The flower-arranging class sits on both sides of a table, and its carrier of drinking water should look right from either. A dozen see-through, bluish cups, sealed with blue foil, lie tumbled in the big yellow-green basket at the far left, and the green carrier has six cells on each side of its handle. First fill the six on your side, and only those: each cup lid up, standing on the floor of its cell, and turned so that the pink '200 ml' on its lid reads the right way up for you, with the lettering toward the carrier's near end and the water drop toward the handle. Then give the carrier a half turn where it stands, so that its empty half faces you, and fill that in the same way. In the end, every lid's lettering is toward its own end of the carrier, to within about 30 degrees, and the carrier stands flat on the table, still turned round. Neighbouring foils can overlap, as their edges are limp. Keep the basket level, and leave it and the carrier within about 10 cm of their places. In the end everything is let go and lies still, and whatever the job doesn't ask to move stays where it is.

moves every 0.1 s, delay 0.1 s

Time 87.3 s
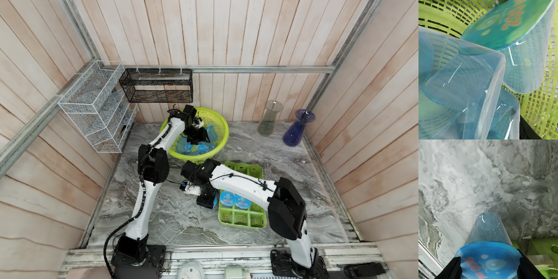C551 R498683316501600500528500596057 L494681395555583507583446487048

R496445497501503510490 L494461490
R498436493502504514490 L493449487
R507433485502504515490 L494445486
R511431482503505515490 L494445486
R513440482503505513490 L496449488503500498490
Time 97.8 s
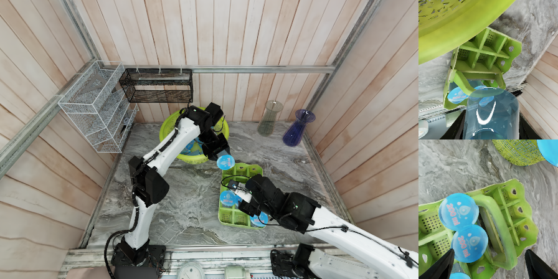C551 R533660318472576559548458577081 L515648348553584485583454531048

R473459528531499515500 L500509498498500502490
R475458526532499516500 L501508498
R476456524532500516500 L500508499
R481460517525500514500 L500506500
R482458515525500515506 L500505501
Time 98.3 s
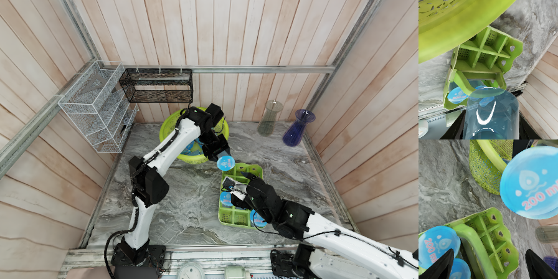C551 R525655326463552576551442564081 L515649348552584485583454532048

R483460514525500515506 L500505501
R485467511522499513500 L500505501
R485467508522499513500 L500505501
R485467507521498513500 L500504501
R486468505521498513500 L500504501
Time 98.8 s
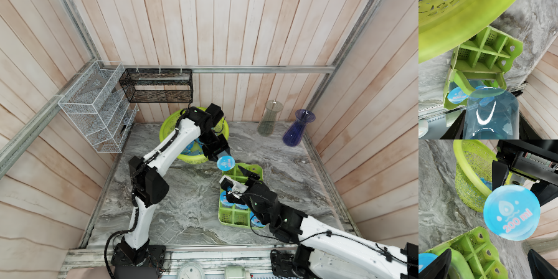C551 R521649329457531585555435552087 L515649348552584485583454532048

R489470503517499512500 L500504501
R489469501519498512505 L500504501
R489469499520497513505 L500502500
R491473498518497511500
R492473497516497511500
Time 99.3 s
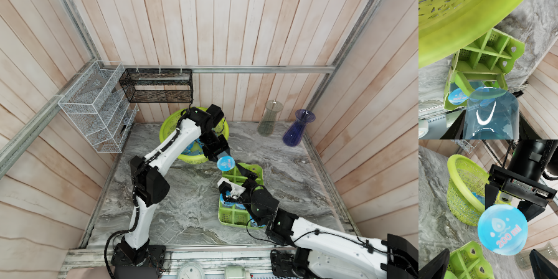C551 R518647331453515587557430542092 L516650348551584484583455532048

R493470496515497511500
R494473495511497510500
R495478495508497509500
R495481495506498508500
R496484495505498507500
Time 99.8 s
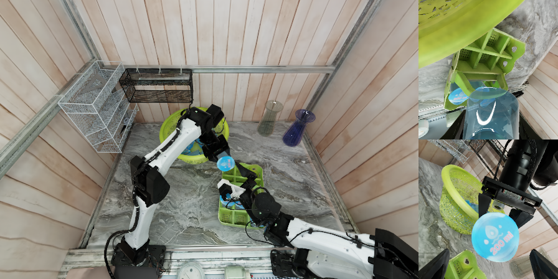C551 R517643331452504588560429536092 L515650348551584484584455532048

R496486495504498506500
R497489497503498505500
R498492498502499504500
R499495499
R500498499
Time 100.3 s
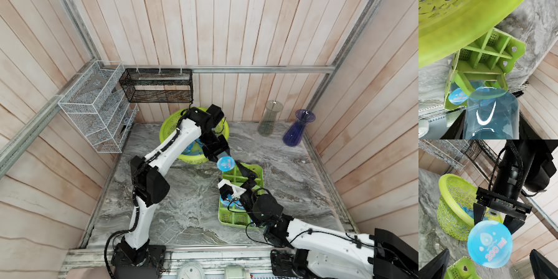C551 R516640330451498587563430534092 L515650348551584484584455532048

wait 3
R499501502
R498501503500499500500
R496501508500497501500
R494500513501496501500
R493500518502495501500
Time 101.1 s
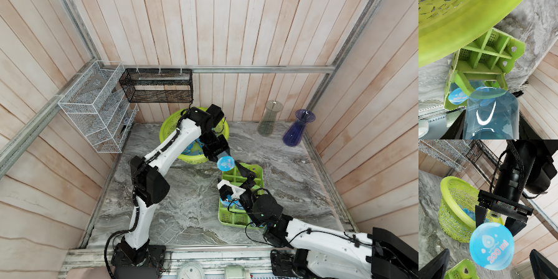C551 R515640330449498586563430535092 L515650348551584484583455532048

R493496520502496502500
R492491518503496504500
R493487515504496504500
R495487513504497504500
R496489513503498504500
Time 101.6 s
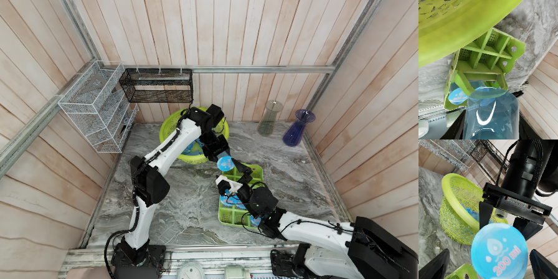C551 R513644336446499584560430538092 L515650348551584484583455532048

R496490513503499504500
R497490511503499503500
R498490511502500503500
R499490511502500503500
R499490510502500503500
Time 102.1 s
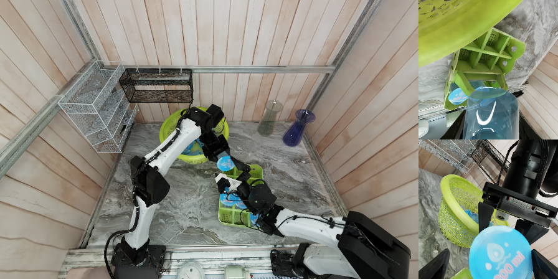C551 R513644338445498583560430539092 L515650348551584484583455532048

R500491508
R499491507
R499491506
R500491506
R500491507
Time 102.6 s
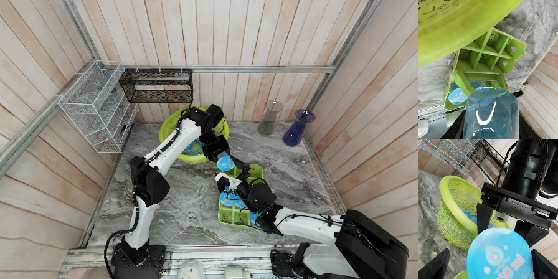C551 R512644339444497583561430539092 L515650348551584484583455532048

R500492506
R500496503
hold
hold
hold
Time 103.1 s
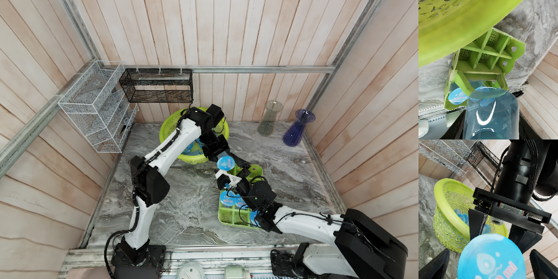C551 R512642341445495583562431537092 L515650348551584484583455532048

R500501500500500499460
R500501500500500499460
R500501500500500499460
R500501500500500499460
R500501500500500499460
